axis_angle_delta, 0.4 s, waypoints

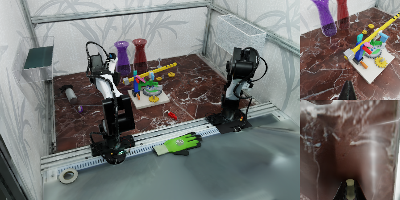R 113 -418 14, -2 -20 -98, -100 7 1, 12. L 248 219 219, 70 -54 -47, -61 -79 0, 0. Camera -805 397 861, 76 -26 -60, -32 -95 0

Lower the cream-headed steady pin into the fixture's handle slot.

right position: 0.4 1.1 1.6; rotation: 0.83 0.24 0.51 2.0; gripper: 0.0
left position: 0.0 0.0 0.0; rotation: -0.44 0.66 -0.61 0.1
